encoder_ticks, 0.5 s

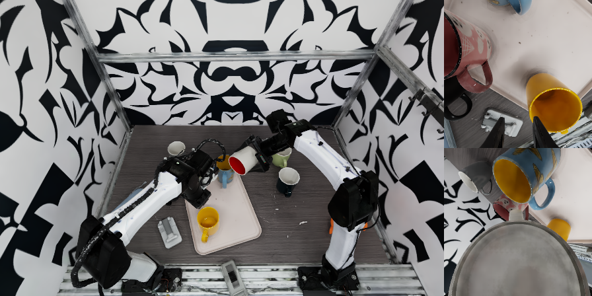R joints 24 110 105 -63 -45 69, 352 -22 228, -4 76 -64, -60 -53 -60, 85. L joints -34 82 71 -67 -1 6, 234 146 153, 15 -10 -98, -64 -76 -2, 33. Camera -119 64 893, 62 -1 -78, -1 -100 0
2320,3305,3243,1332,1530,2827,85,1663,2979,2854,1287,2037,2119,33

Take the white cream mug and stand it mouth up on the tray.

2320,3305,3243,1332,1530,2827,62,1594,2802,2682,1677,1942,2397,34
